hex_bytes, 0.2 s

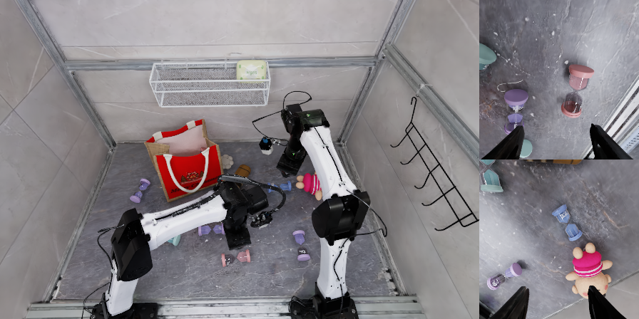R 167 663 514, -2 99 14, 46 -12 88, 60. L -17 771 313, 1 100 1, 29 0 -96, 66. Camera 897, 0 77 64, 100 1 0

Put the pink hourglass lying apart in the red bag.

7FB8058007FC80680053B89A86E84B7FD7F289044D
